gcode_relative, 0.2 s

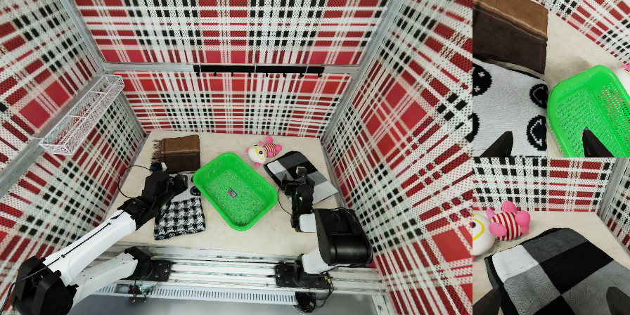R 383 -319 125, 96 -12 -24, -11 -99 5, 87. L 313 199 179, 81 -14 -57, 19 -86 48, 62. Camera -90 -62 862, 62 3 -79, 4 -100 0

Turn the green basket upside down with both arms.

T2 G91 G1 X-20.2 Y-45.8 Z-0.9 A-4.4 B15.8 C0.9 S61.0
